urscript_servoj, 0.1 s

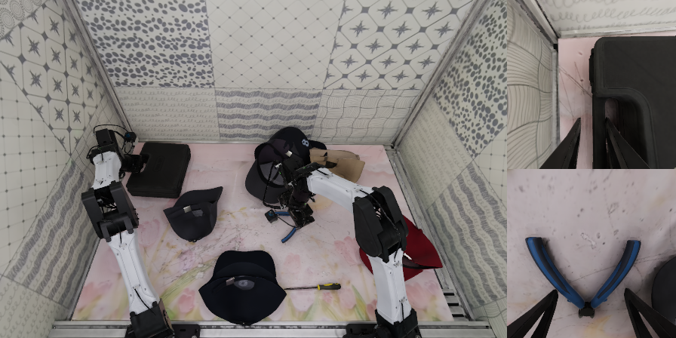R joints 30 125 98 -60 -4 -88, 366 -80 27, -1 9 -100, 89 46 3, 92. L joints 24 149 134 -44 16 25, 584 518 43, 56 -5 -83, -9 -100 0, 35. Camera -109 69 884, 63 -1 -78, 0 -100 1
servoj([0.5271, 2.1901, 1.7056, -1.0390, -0.0757, -1.5283]) # right
rq_move(1) # right
servoj([0.4253, 2.5998, 2.3398, -0.7727, 0.2716, 0.4341]) # left
rq_move(160) # left

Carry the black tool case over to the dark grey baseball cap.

servoj([0.5302, 2.2111, 1.6918, -1.0315, -0.0738, -1.5251]) # right
rq_move(0) # right
servoj([0.4216, 2.6160, 2.3377, -0.7885, 0.2590, 0.4361]) # left
